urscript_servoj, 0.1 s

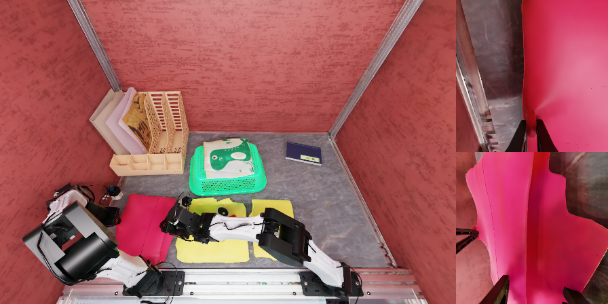R joints 72 137 97 -1 -2 82, 181 292 38, 18 73 -65, -5 -66 -75, 46. L joints 50 94 58 -54 9 54, 196 494 53, 12 -10 -99, -5 -99 10, 9. Camera -54 59 797, 63 -1 -77, 0 -100 1
servoj([1.2578, 2.3870, 1.7015, -0.0221, -0.0390, 1.4245]) # right
rq_move(119) # right
servoj([0.8737, 1.6373, 1.0192, -0.9502, 0.1568, 0.9353]) # left
rq_move(229) # left

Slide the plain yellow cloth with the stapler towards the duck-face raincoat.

servoj([1.2578, 2.3870, 1.7024, -0.0246, -0.0390, 1.4245]) # right
rq_move(248) # right
rq_move(255) # left
